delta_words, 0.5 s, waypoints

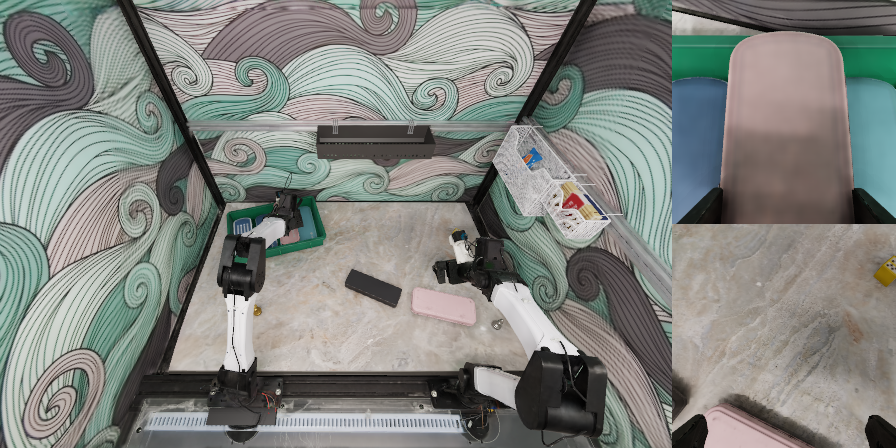R 359 747 456, -12 75 65, 98 1 18, 94. L -205 819 712, -19 71 67, 96 -1 28, 74. Camera 895, 0 76 65, 100 1 0

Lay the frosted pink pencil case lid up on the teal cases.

R right 0 open 1 L right 1 down 20 near 4 tipnear 2 close 41
